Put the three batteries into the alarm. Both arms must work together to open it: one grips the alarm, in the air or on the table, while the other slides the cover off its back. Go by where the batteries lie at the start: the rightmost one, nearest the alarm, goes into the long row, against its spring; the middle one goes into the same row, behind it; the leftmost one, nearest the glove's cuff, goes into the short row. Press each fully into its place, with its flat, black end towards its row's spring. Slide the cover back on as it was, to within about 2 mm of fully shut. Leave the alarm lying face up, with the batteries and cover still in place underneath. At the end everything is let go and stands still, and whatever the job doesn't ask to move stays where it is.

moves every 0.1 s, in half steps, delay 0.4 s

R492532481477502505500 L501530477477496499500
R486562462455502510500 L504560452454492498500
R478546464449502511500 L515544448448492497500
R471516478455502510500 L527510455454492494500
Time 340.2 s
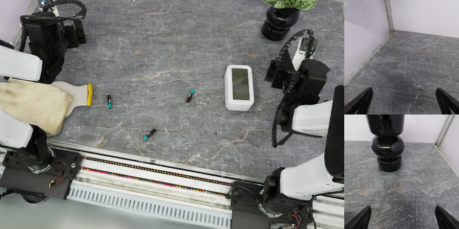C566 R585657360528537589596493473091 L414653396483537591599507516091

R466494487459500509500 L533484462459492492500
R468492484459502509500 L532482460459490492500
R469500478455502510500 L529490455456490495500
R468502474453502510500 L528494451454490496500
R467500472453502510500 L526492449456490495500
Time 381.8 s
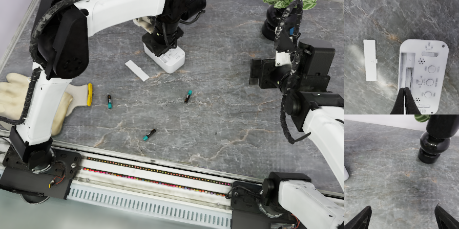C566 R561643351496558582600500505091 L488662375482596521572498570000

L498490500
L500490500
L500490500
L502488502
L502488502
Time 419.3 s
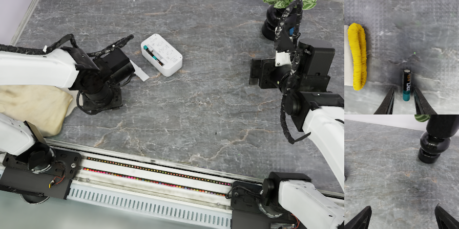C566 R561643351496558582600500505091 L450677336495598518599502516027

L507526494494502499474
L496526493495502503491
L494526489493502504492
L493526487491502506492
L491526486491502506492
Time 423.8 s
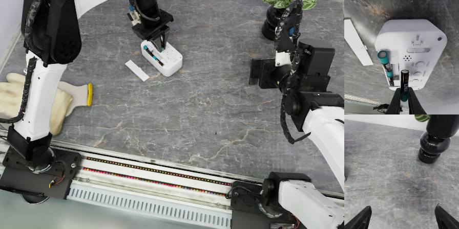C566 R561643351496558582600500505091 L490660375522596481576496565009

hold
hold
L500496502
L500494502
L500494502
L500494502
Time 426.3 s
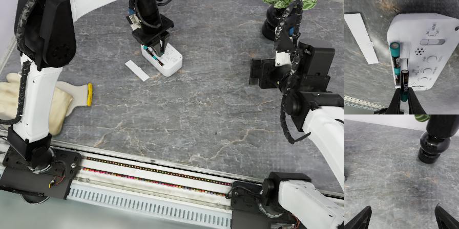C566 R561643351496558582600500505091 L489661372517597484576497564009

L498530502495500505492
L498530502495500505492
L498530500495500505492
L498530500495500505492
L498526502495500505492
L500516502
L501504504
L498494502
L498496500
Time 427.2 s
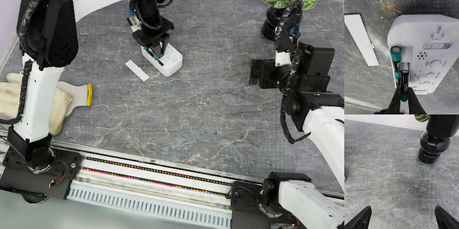C566 R561643351496558582600500505091 L489663371515597482576500565009

hold
hold
hold
hold
hold
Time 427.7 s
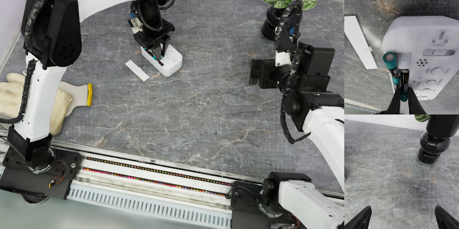C566 R561643351496558582600500505091 L489665372515597482576501565009

hold
L497498503
L495498505
L493498508
L492498512
L492498510
L493500508
L497504503
L498504502
L498504502500500500514
L498504502500500500510
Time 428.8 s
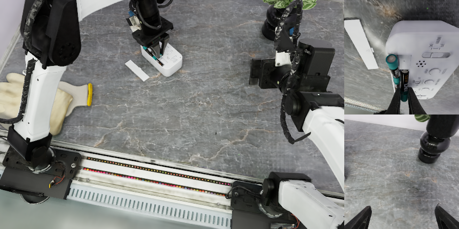C566 R561643351496558582600500505091 L488664373515597482576501565009

L498504502500500500508
L498504502
L500504500
hold
hold
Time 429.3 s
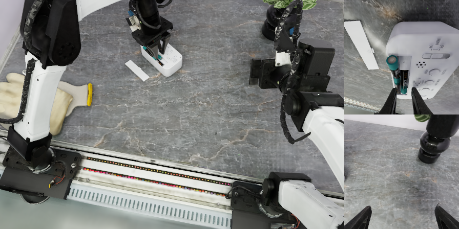C566 R561643351496558582600500505091 L488664373515597482576501565019

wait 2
R474478520519490502500
R445456541538480504500
R400466546544466507500 L500488500503500497500
R370482543543456509500 L500472500505500495500
R352498534539450512500 L500458498508500492500
R351496528540448514500 L500442500510500490500
R352496526538448514500 L500442500510500490500
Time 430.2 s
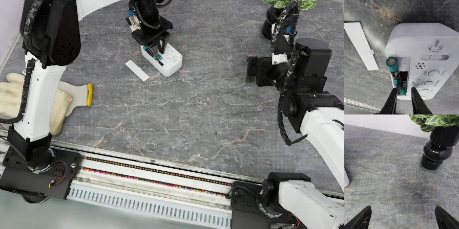C566 R556641354491551586599499511091 L488664373515597482576500565019

R352496524538448514500 L502446502510500490500
R359512520531452512500 L502456502508500492500
R367526519524456509500 L500466500507500494500
R388518532520468508500 L505478493510498510500
R405506545518478508500 L509488484515498523500
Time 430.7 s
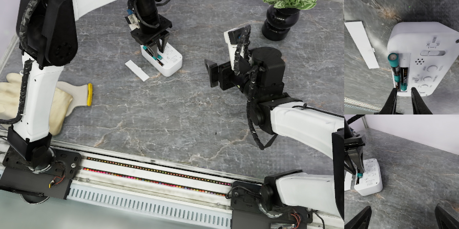C566 R528648359461537584591500542091 L488662373516597484576498565019

R426496553518486506500 L507488486513498522500
R438502552513492505500 L508486488509498514500
R452506543509494504500 L498490498506496509500
R463510535505496503500 L491494506503494505500
R478504521 L493494506501496504500
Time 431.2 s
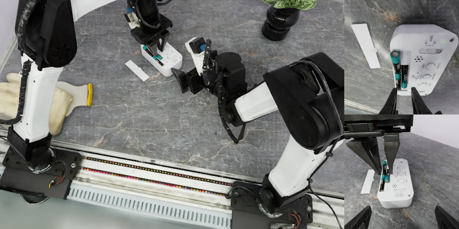C566 R505659364442532575579500562091 L488661372511599488576499565019

R488500511 L495494503
R495500503 L497494503
R494502501
R494502501
R494502501
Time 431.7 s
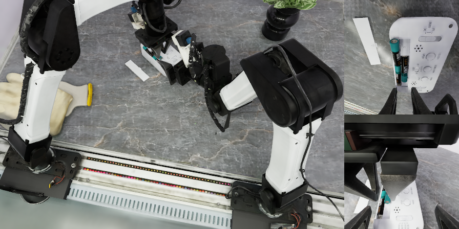C566 R497661371439528574576499564091 L489660371507599491577500564019

R496502501
hold
hold
hold
hold
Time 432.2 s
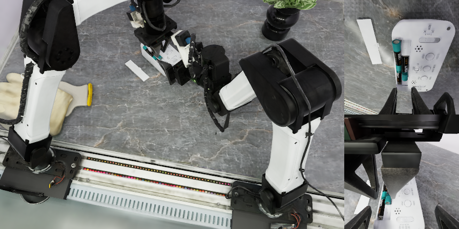C566 R497661372438528573576499565091 L489659371507599491576501565019

hold
hold
hold
hold
hold
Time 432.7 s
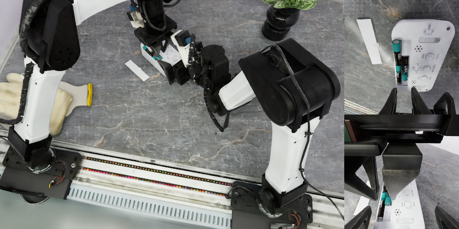C566 R497661372438527574576498565091 L489659371507599491576501565019

R495510495498494498500
R490518492497488497500
R492534493494486493500
R497544495492488492500
R501550496490490492500
R501552494488494492500
R505548495488496492500
R505536497490498494500
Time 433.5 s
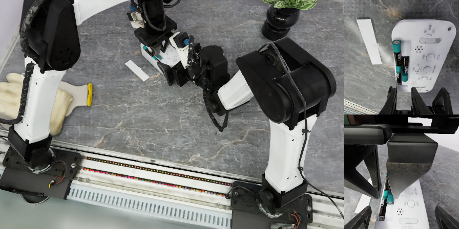C566 R495663371436529571574499567091 L489659371506599491576501565019

R505528497492498493500
R505526497492498493500
R505528497492498493500
R505528497493498495500
R507524496493498495500
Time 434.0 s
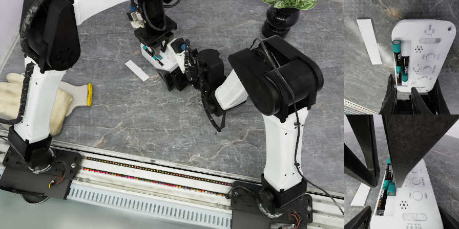C566 R495671371435534568572500569091 L489659371506599491576501565019

R507516496495498495500
R505510497
R505510497
R505508497497498497460
R505508497498498498460
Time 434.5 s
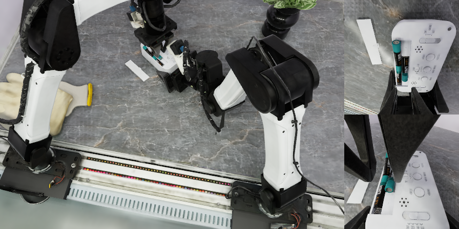C566 R495673371435536567572501569091 L489659371506599491576501565019

R503506497498498498460
R503506497498498498460
R502506498498500498460
R502504498
R502504498
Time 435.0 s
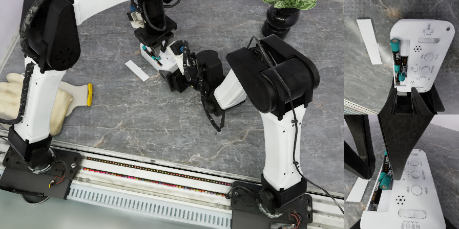C566 R495674371435537567572500570075 L489659371506599491576501565019

R502504498
R502504498
R503510495
R505516495495500497490
R507518494495500495490
R505518495495500495490
R505518495495500495490
R505518493495500495490
R505518495495500497490
R505518493495500495490
R505518493495500495490
R505518495495500497490
R505518493495500497490
R505518493495500497490
R505518495495500497490
R505516495495500497490
R505516495495500497490
R505516495495500497490
R505516495
R505514495
R505514495
R503514495
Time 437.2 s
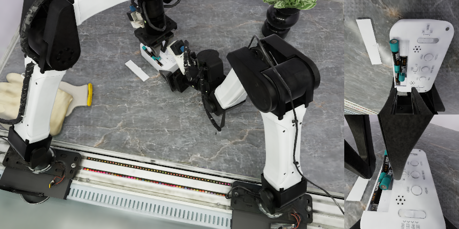C566 R495674371435537566571500570075 L489659371507599491576501565019

R503512495
R503512495
R503512495
R503512493
R503512495
R503512495
R503512495
R503512495 L505502493492500490491
R503512495 L511506483481500480491
R503512495 L513510477473500471486
R503512495 L514512468468502468491
R503512495 L514506470476502475500
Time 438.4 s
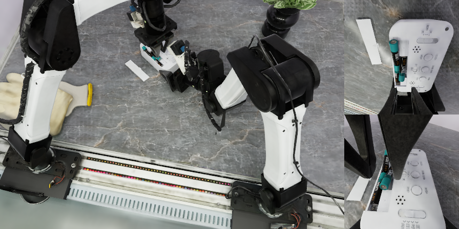C566 R495674371434537566571500571075 L489659371507599491576501565017

R503512495 L514498479486504483500
R503512495 L511496483494504489500
R503512495 L505496487497504495500
R503512495 L501498487
R503512495 L499498488
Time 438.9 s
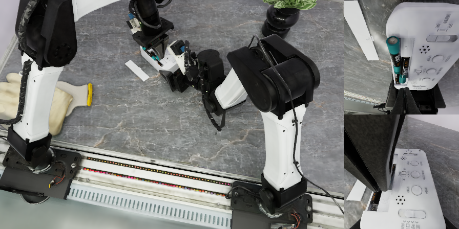C566 R495674371434537566571500571075 L490662369521595478575499567000

R503512493 L500502490
R503512495 L500506492498500500500
R503512495 L501502496
R503512495 L504504499
R503512495 L504510501498502502500
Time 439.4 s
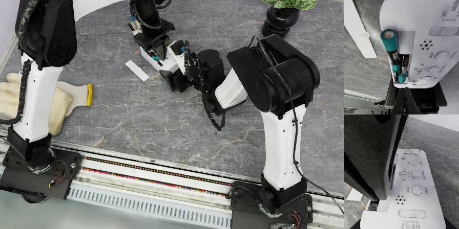C566 R495674371434537566571500571075 L491662368523594475575499566000

R503512495 L504510501
R503512495 L500514500
R503512495 L498520500
R503512495 L498518500
R503512495 L498518500
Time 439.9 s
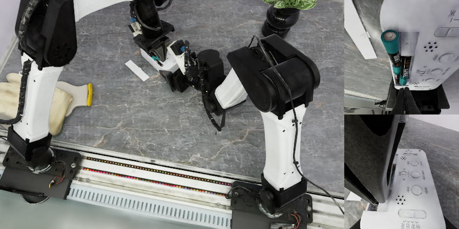C566 R495674371434537566571500571075 L491663368523594475575499566000

R503512493 L496518499
R503512495 L496518499495498505500
R503512495 L496516499497498505500
R503512495 L496510499
R503512495
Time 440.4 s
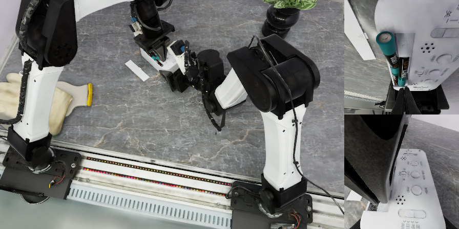C566 R495674371434537566571500571075 L491663368524594475576498565000

R503512495
R503512495
R503512495
R503512495
R503512495
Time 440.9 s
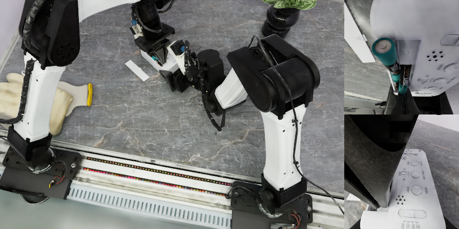C566 R495674371434537566571500571075 L491666368523594473576500565000

R503512495
R503512495 L497500503
R503512495 L495500503
R503512495 L491500506
R503512495 L488500509
R503512493 L486502511
R503512495 L482502512500502500500
R503512495 L481502514
R503512495 L481502516
R503512495 L480504519
R503512493 L478504521
R503512495 L478506523
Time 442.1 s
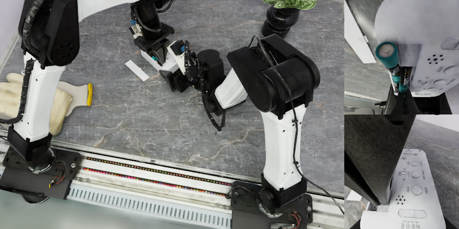C566 R495674371434537566571500571075 L491666368523594473575500566000

R503512495 L479508525
R503512495 L478512523503498505500
R503512495 L478514523503498505500
R503512495 L478514521504498507500
R503512495 L481514516503500505500
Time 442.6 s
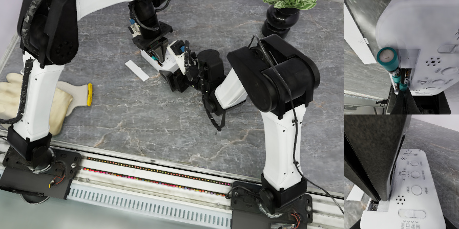C566 R495674371434537566571500571075 L490665369525593472576499565000

R503512495 L493510508
R503512495 L498510502
R503512495 L498510502
R503512495 L498510502
R503512493 L498510502
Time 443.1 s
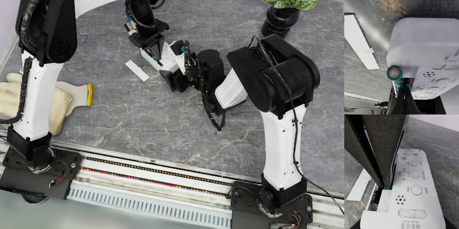C566 R495674371434537566571500571075 L487666372523594474575500567000

R503512495 L498510502
R503512495 L498510502
R503512495 L498508502
R503512495 L500508502
R503512493 L500508500
R503512495 L498508502
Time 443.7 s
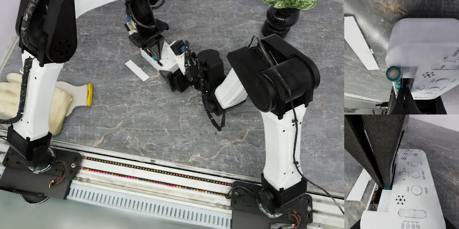C566 R495674371434537566571500571075 L487666372523594474575500566000

R503512495 L498508502
R503512495 L500508500
R503512495 L500508502
R503512495 L500502500
R503512495 L502496500
R503512495 L502492500
R503512493 L504486499
R503512495 L504490499
R503512493 L504496499
R503512495 L504500499
